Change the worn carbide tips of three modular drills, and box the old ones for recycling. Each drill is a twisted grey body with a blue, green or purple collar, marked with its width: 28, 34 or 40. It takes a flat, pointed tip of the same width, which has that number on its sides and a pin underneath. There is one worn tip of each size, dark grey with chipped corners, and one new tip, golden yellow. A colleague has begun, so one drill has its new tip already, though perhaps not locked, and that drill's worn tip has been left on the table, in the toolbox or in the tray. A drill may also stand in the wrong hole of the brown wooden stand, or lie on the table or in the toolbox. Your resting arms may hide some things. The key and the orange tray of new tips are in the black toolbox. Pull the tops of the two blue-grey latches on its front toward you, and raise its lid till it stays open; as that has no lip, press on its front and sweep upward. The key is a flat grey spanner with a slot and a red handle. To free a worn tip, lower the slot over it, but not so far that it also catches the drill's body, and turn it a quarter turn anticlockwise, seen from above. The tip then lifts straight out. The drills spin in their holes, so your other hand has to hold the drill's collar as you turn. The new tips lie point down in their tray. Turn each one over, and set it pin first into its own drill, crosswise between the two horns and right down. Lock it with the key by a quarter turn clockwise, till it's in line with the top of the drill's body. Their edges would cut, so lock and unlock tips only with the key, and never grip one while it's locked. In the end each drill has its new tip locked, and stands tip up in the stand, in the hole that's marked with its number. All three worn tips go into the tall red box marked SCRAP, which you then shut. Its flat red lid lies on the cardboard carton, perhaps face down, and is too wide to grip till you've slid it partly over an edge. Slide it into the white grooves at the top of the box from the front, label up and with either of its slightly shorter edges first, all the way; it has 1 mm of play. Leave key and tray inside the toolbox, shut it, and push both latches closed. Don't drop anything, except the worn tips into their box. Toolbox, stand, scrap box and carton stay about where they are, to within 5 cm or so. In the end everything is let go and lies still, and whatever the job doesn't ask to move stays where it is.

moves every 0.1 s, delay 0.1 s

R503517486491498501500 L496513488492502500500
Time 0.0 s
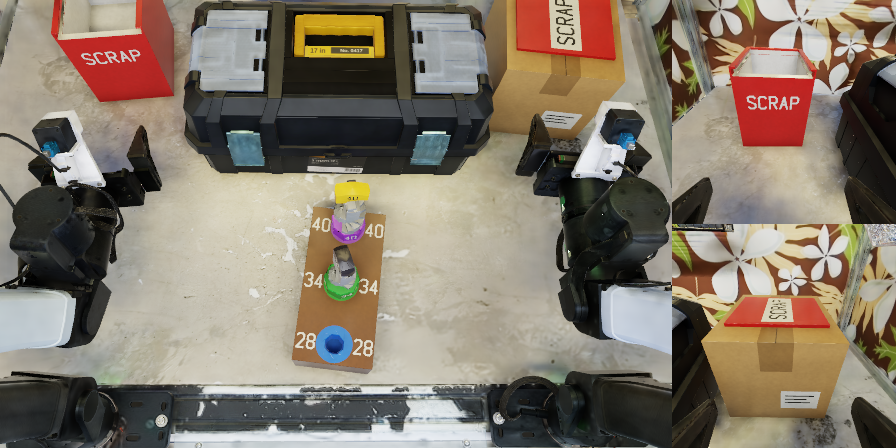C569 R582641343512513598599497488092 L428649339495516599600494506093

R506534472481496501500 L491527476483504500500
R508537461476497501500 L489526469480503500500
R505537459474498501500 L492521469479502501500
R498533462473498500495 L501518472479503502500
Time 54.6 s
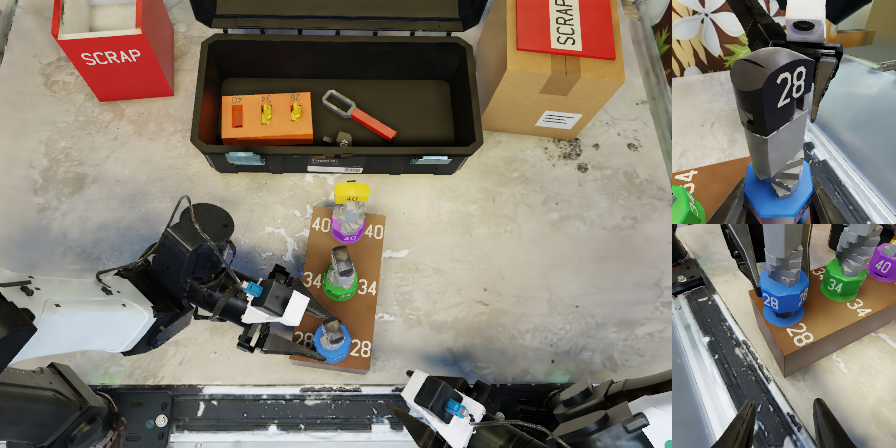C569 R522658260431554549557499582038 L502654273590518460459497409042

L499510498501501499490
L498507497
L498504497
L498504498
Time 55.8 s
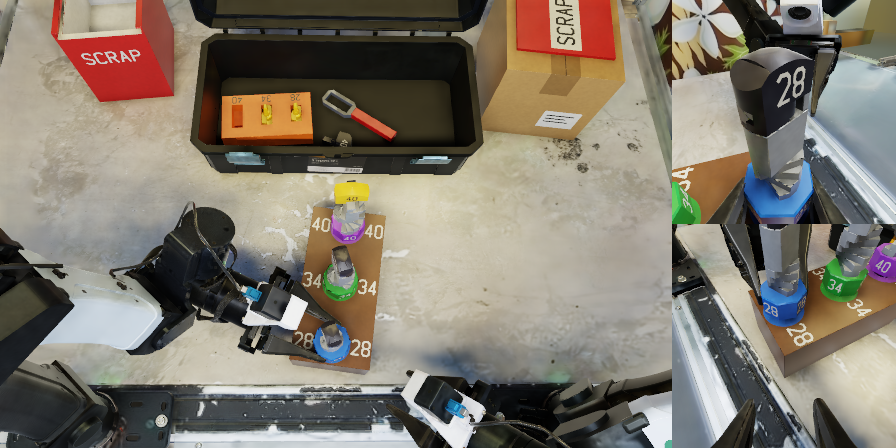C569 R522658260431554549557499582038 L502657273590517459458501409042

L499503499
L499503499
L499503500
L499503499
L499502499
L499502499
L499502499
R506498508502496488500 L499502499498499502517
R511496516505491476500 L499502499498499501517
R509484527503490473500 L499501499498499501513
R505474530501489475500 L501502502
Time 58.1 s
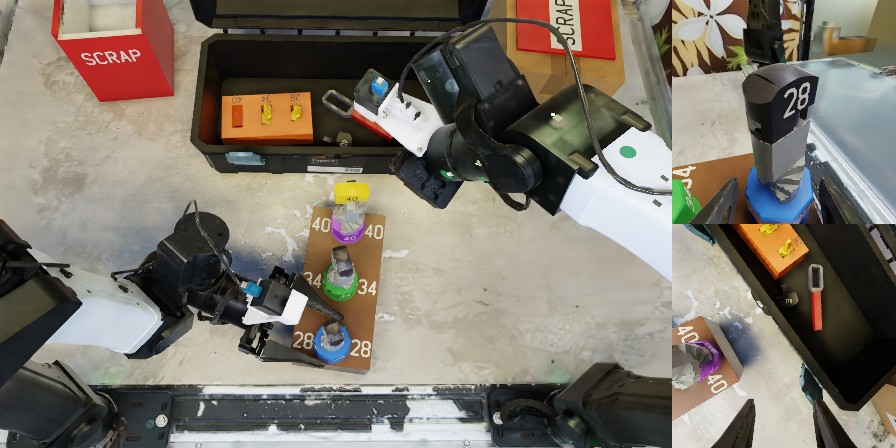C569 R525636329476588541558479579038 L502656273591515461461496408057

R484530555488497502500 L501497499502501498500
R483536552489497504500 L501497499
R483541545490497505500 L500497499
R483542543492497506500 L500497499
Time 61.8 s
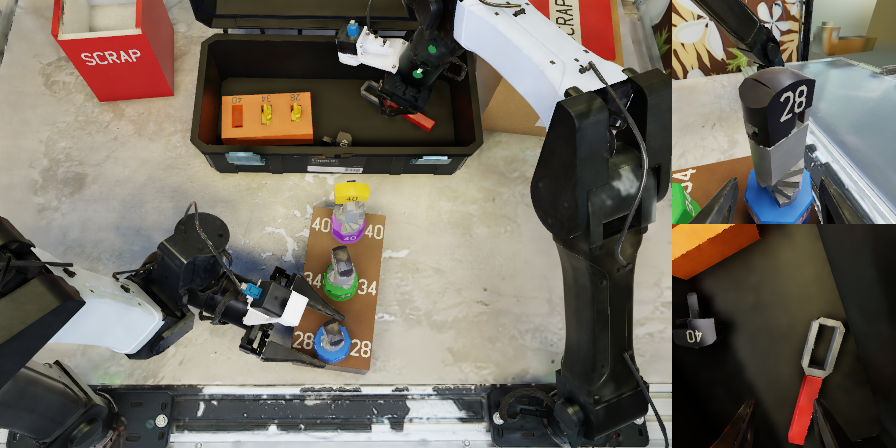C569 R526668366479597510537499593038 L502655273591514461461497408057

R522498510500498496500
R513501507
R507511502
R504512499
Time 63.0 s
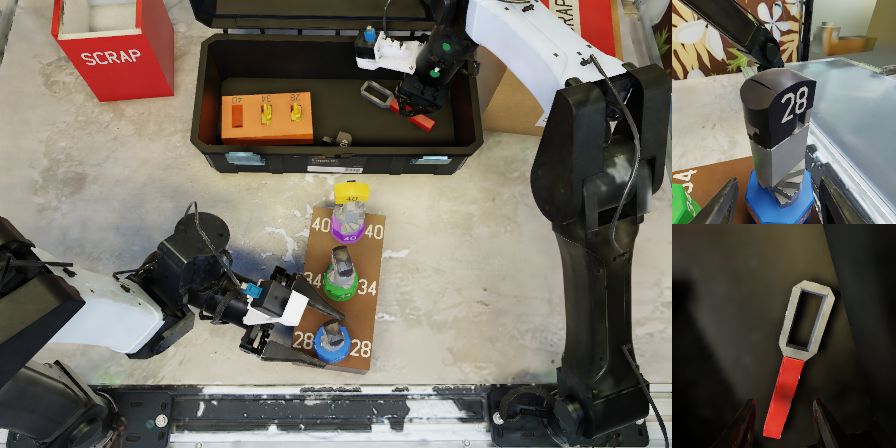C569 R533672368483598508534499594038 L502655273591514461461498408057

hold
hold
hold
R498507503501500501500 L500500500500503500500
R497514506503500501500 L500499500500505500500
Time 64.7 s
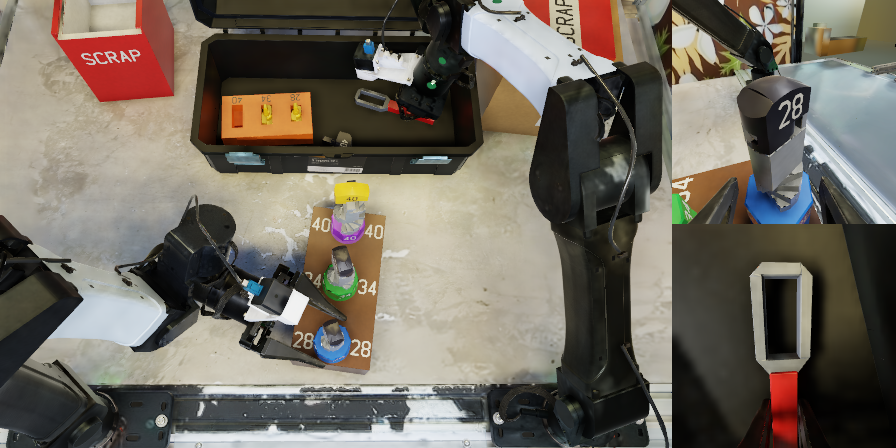C569 R533678369483598509534498594016 L502655273589514456456498410057

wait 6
R500496499499500500490
R501494496498500500490
R502485493497500499490
R502478491496500499490
R501470495498501500490
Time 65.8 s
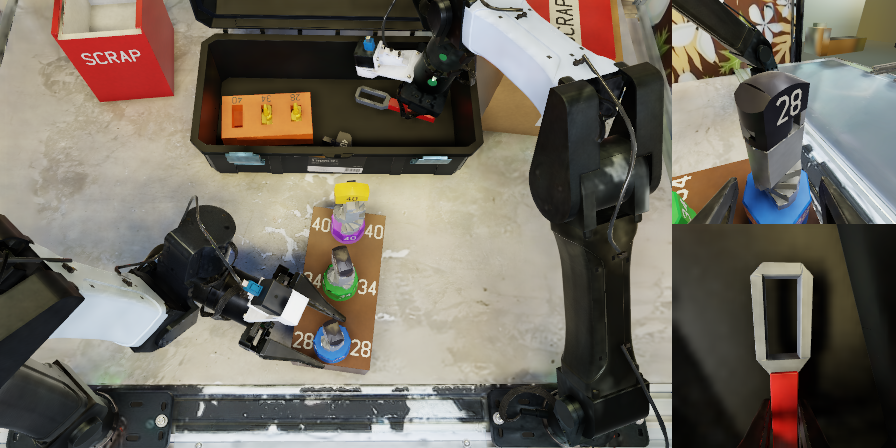C569 R533675368483598508534499594016 L502655272589514456456498410057

R501467498499502500490
R500462486499507501490
R498457474499512501490
R500447456498516500490
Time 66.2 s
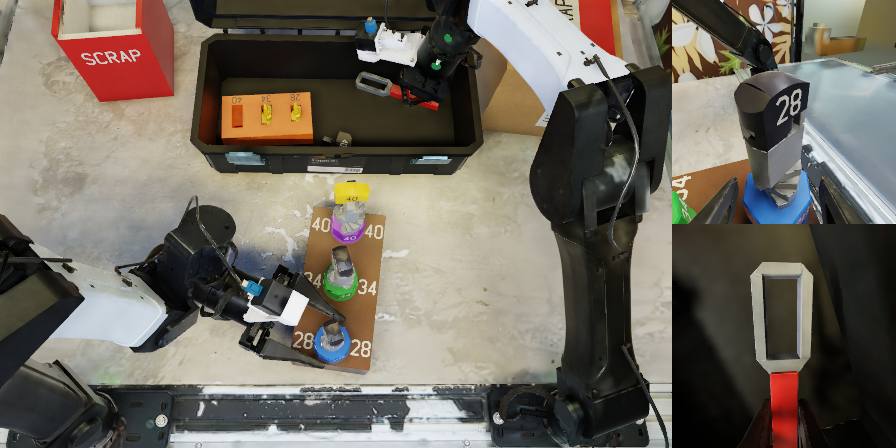C569 R533668368483598508537499593016 L502655272589514456456498410057

R499433447499517500490
R500425443500518500490
R504427440500519499490
R509435436499521498490
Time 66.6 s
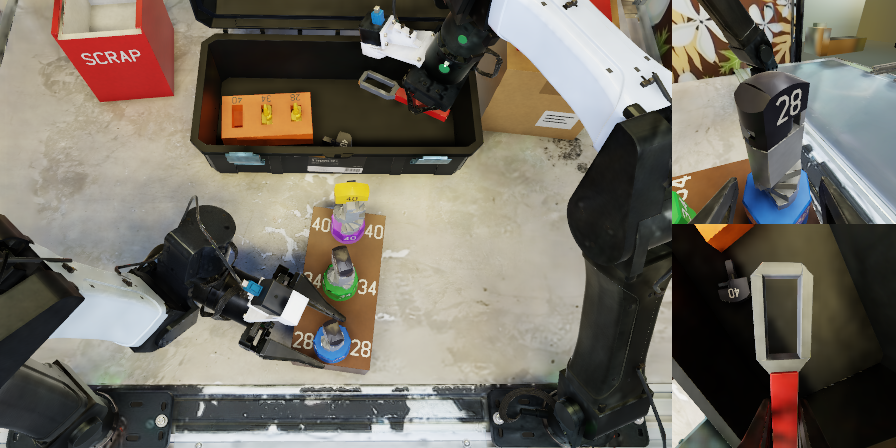C569 R532649354484598509550501587016 L502655272589514456456498410057

R512442433497522497490
R514448431497522497490
R516451430498523498490
R518458427499525498490
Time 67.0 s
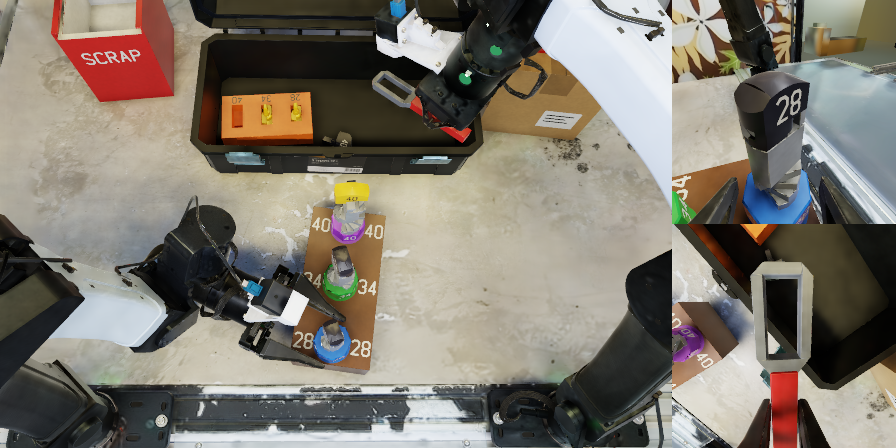C569 R534629332486598511566501575016 L502655272589514456456498410057

R518463426500526498490
R513475425501528499490
R509485426502529499490
R501498427502528500490
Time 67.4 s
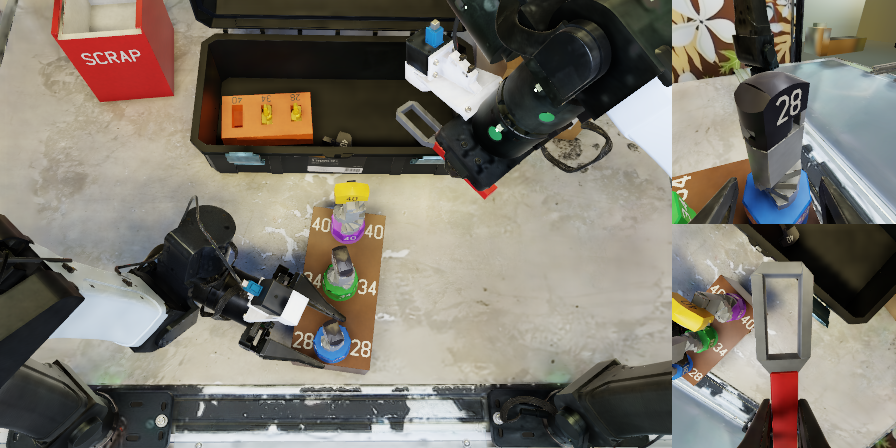C569 R535619311488598514579501562016 L502655272589514456456498410057

R494505430502528501490
R485512435502526501490
R478515440502525501490
R472517445502522501490
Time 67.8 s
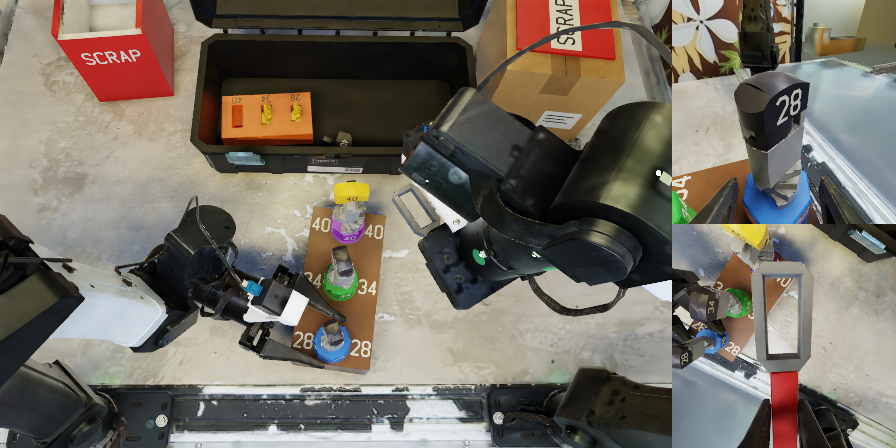C569 R530620285491598515587501550016 L502655272589514456456498410057

R468517449502520502490
R467515459503517501490
R468514467503514501490
R471510475504511502490
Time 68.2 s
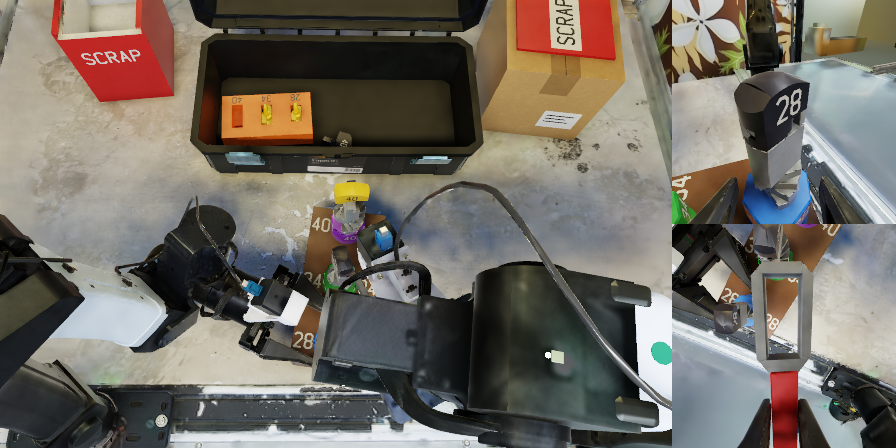C569 R519626265495599514591499542016 L502655272589514456456498410057

R471504479505508504490
R477502491505505505490
R482504502505503504490
R489506510505502503490
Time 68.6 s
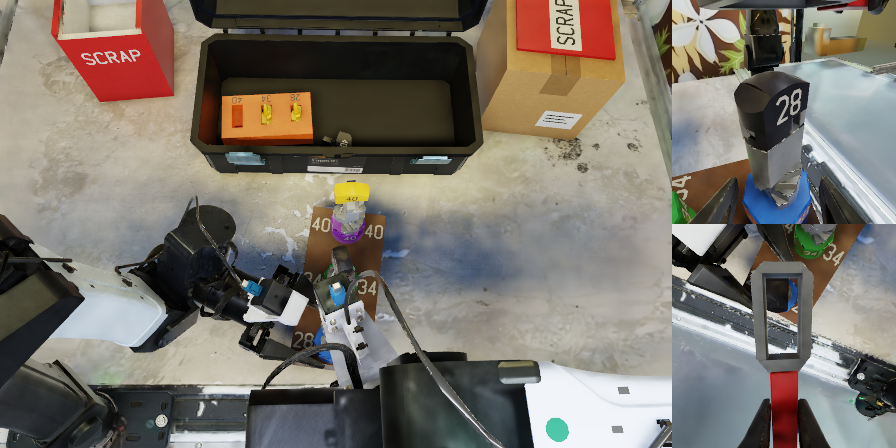C569 R510630256496599514592499539016 L502655272589514456456498410057

R491507512505502502490
R495505512505502501490
R498504511505502500490
R501502509504501500490
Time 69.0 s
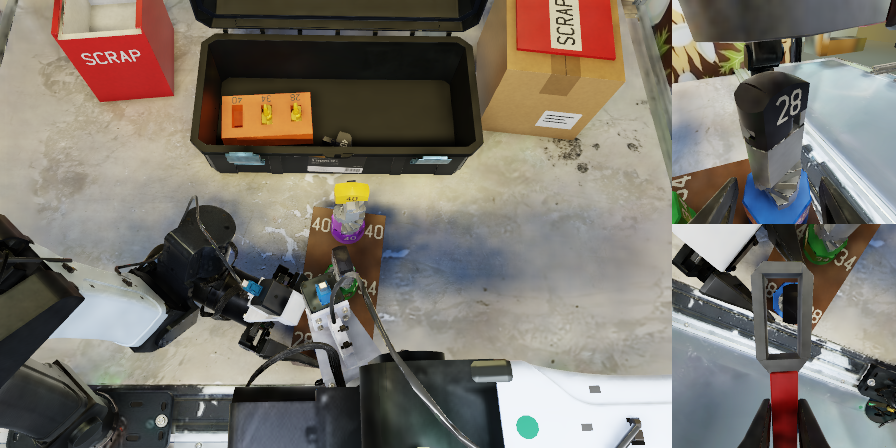C569 R507631257494599515592500538016 L502655272589514456456498410057

R502501509504501500490
R503501509504501500490
R503501508504501500490
R503501507504500500490
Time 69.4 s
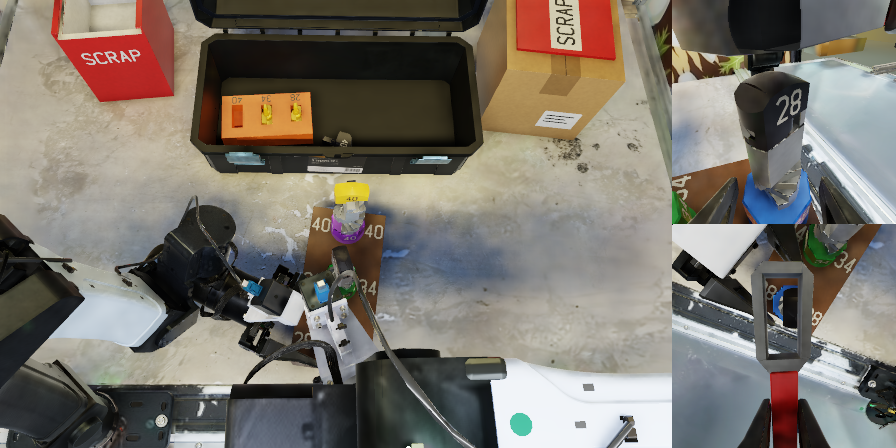C569 R507632258494599515593499537016 L502655272589514456456498410057

R502499505503500501490
R501498503
R501497502
R501497500
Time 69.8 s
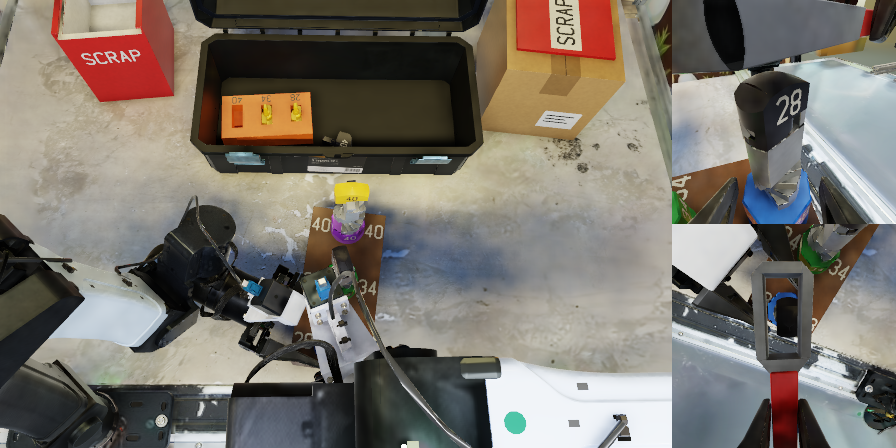C569 R507633259495598518593498537016 L502655272589514456456498410057

R501497500
hold
hold
hold
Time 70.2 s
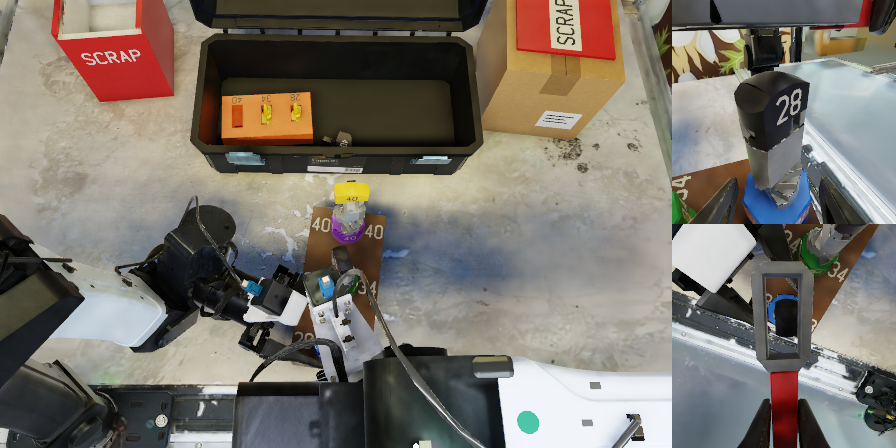C569 R507632260494598519593499537016 L502655272589514456456498410057

hold
R500503499 L500499501
R500505499501501501490 L500498502
R500509498 L500499502
R499509498502501502490
R498510499
R497510498
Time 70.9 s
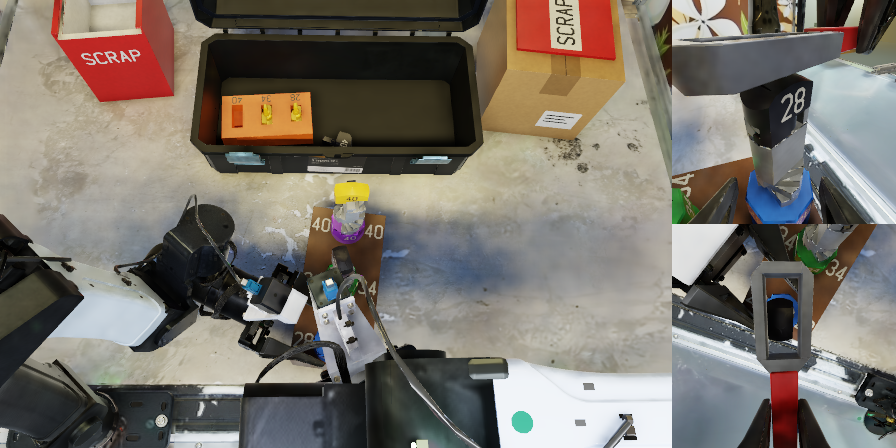C569 R508635260494598520593498537016 L502655273589514457457498410057

R497510498
R499510497500500501490
R500509497 L501498500
R499504497 L501497500
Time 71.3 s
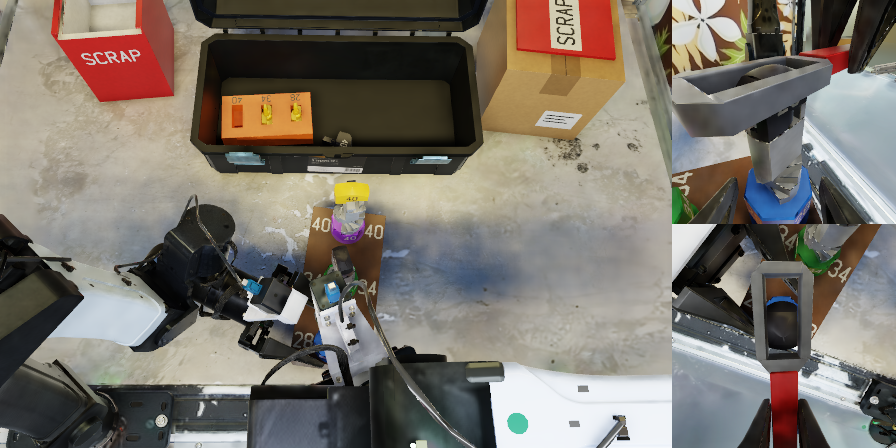C569 R509638260493598521593498537016 L502655273589514457457497410057

R497500497 L501497500500500500468
R497499497 L500497500500500500468
R498499497 L500497500501500500482
R498499497 L501497500501500499484
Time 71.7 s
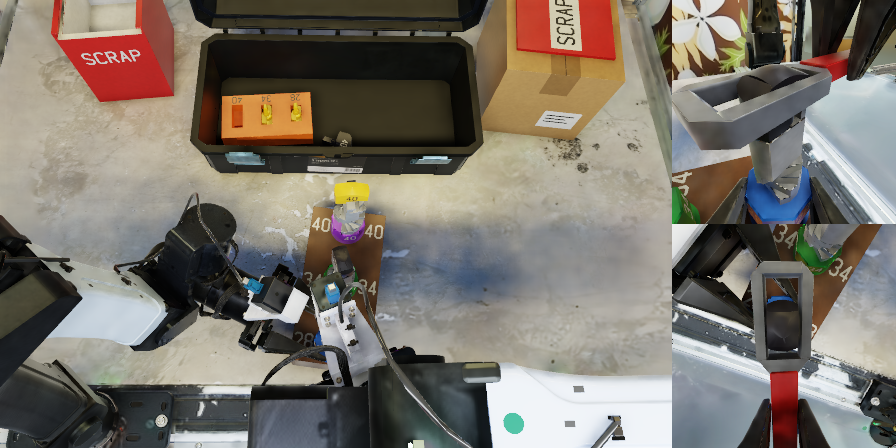C569 R509639260493598521593498537016 L502655273589514456456497410042

R498499497 L501498500501500499484
R498499497 L501498500501500499484
R501499499500479500490 L501500500
R505500501500458499490 L501501500
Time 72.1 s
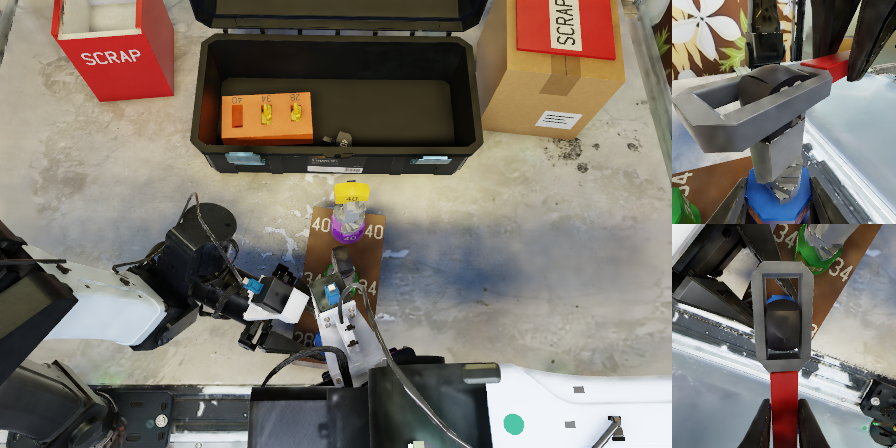C569 R509639260493598521592498538016 L502655273589514456456497410042

R512501505499448499490
R512501505498445500490
R510502506497446500490 L500502501
R508502507498446500490 L500502501
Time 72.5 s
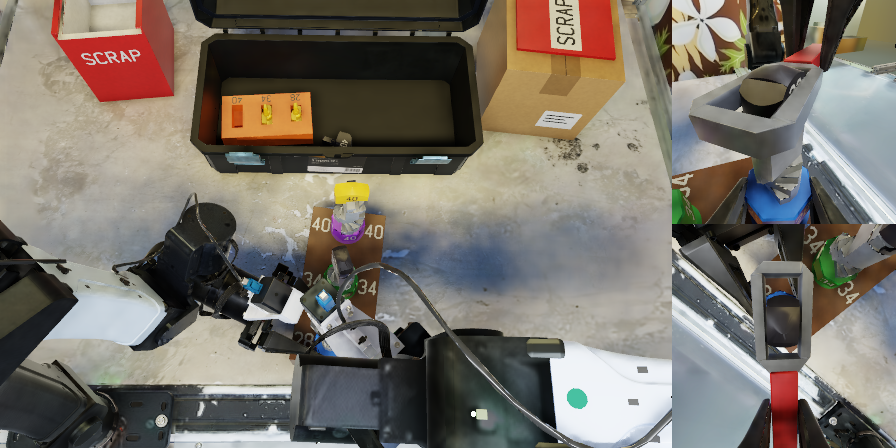C569 R514638263487598517569496572016 L502655273589514456456497410042

R505503509498447501490 L500502500
R503503509498446502490 L500502500
R501502510498447502490 L500502501
R499501512498447503490 L500502501
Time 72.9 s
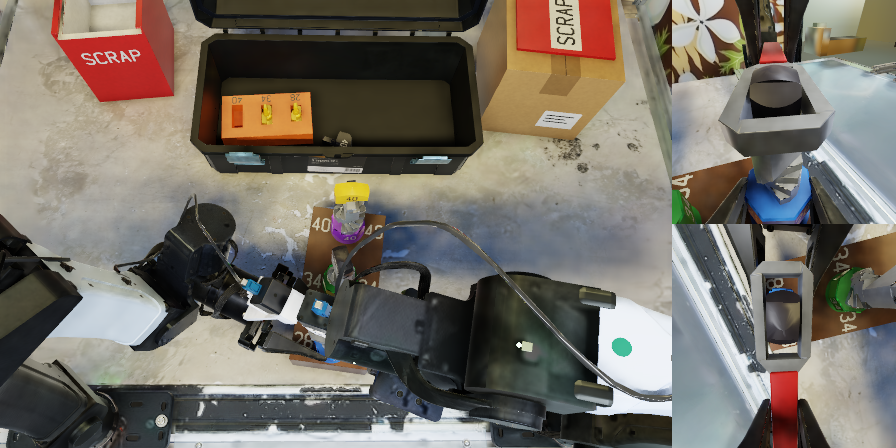C569 R517638269482598510530496595016 L502655273589514456456498410042

R498501512498448503490
R496501513498448503490
R492501515497456502490 L500502501
R489500517496465501490
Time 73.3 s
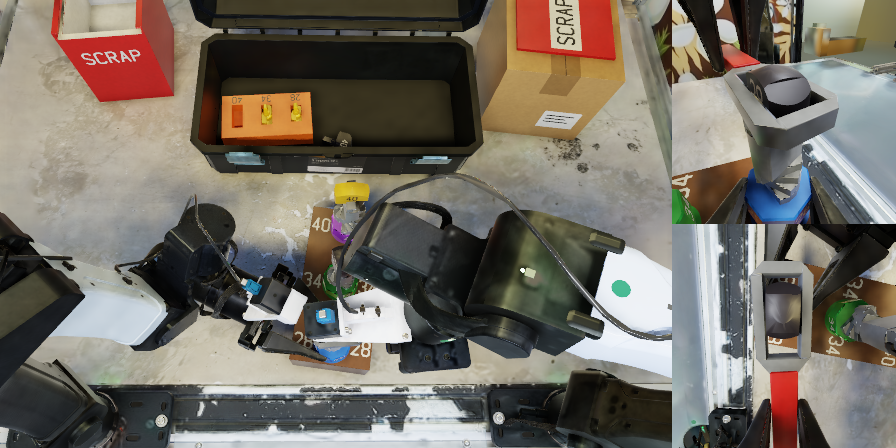C569 R519639275480598501486496599016 L502655273589513456456498410042

R491499509496476501490
R493499503497485502490
R494499500498492503490
R494499499497496503490
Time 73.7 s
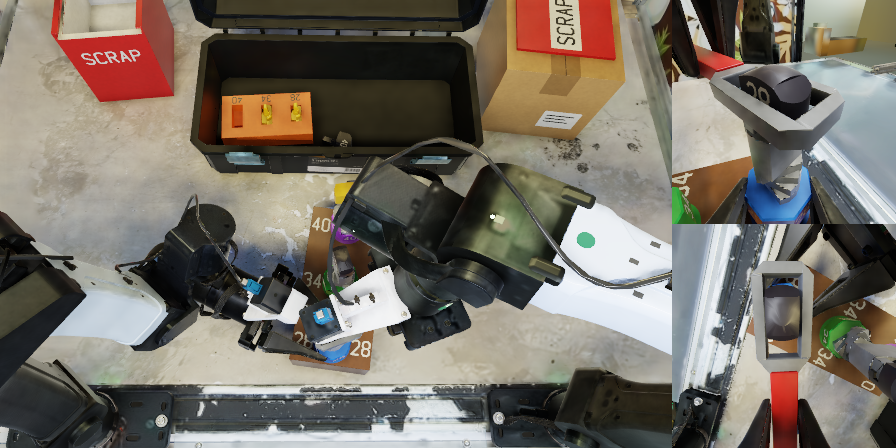C569 R518639279482598496465498593016 L502655273589514456456498410042

R494500499496497502490
R494500498496498502490
R495500498497499502490
R497499497498500502490
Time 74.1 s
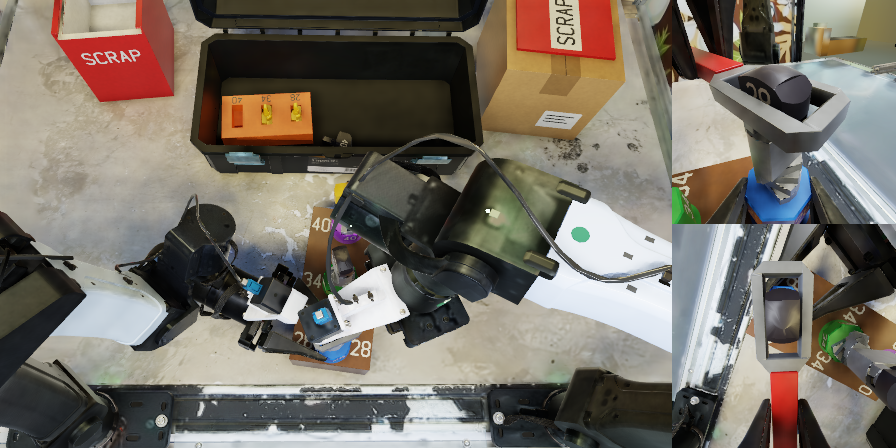C569 R517639279481598494462498592016 L502655273589514456456498410042

R498499498
hold
hold
hold
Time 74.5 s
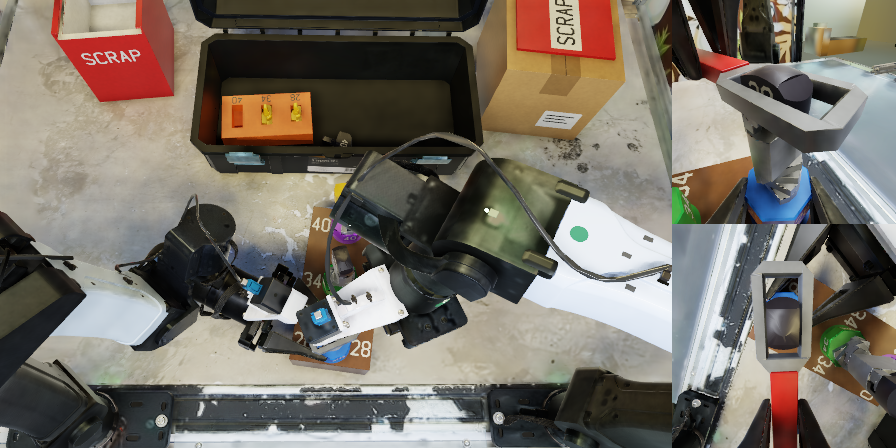C569 R516639278480598493462499592016 L502655273589514456456498410042

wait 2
R502498500499501499490
R504495499499502498490
R506491498499502497490
R508489496499502496490
R508482497498504496490 L500500500500500500517
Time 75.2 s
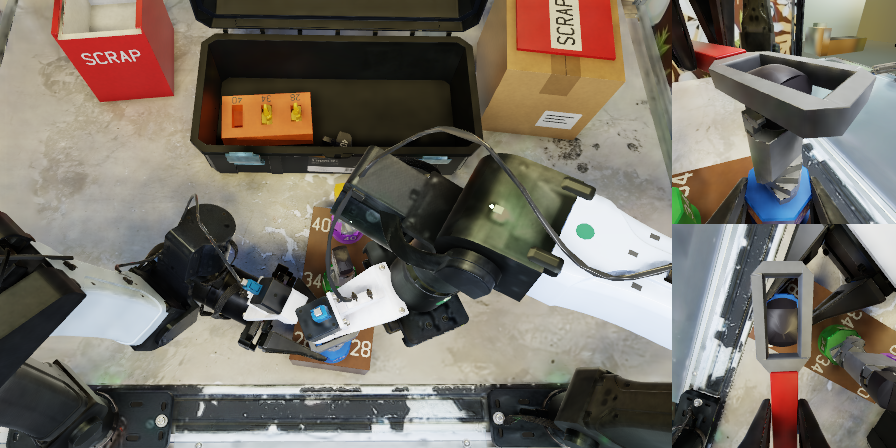C569 R516637279480598493462499593016 L502655273589514456456498410042

R508476497498507496490 L500500500500499500517
R506476498498519495490 L500500500499500500513
R506481498498531494490
R508485496497542492490 L497496497497501502500
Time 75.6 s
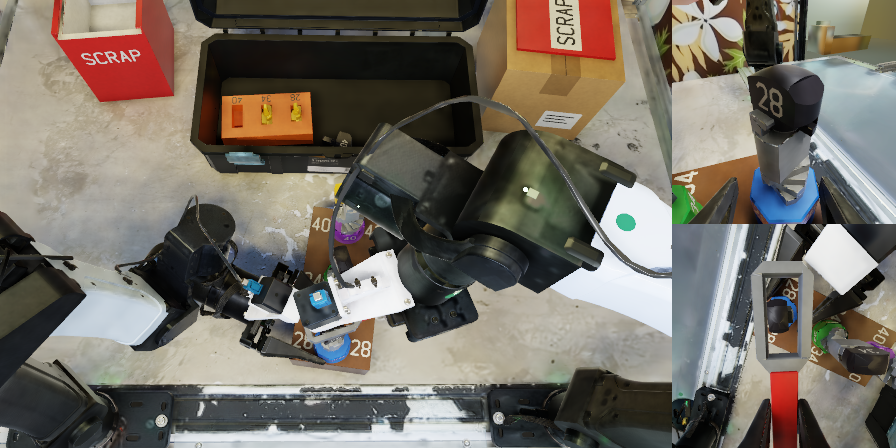C569 R516628279478597494472500596016 L502656274590514458458499409057

R510484495498549492490 L494494496496501503500
R508483496499552493490 L491492497497502503500
R506485497500553494490 L489493499498502501500
R503489499500553495490 L488497500497503501500
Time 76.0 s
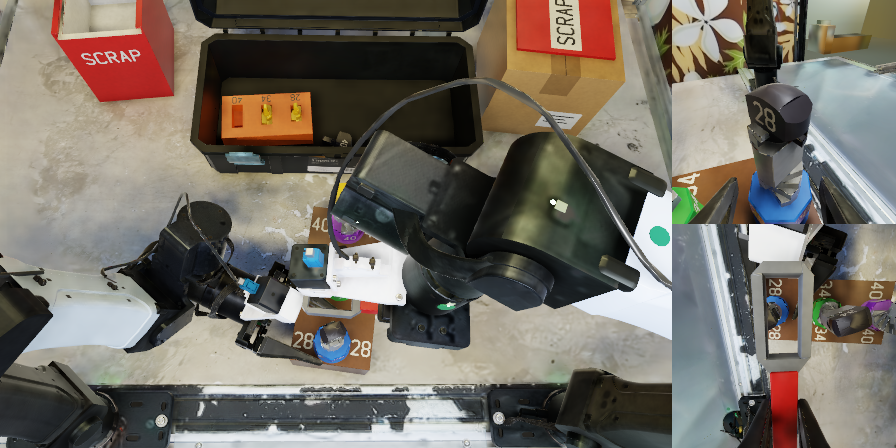C569 R517623277481598499515504599016 L501653274590515459458499409057

R501494500500553495490 L488498500497503501500
R497499503500553495490 L487497499497504500500
R494503505500552494490 L487495500498504499500
R492506507500550494490 L487495499498504499500
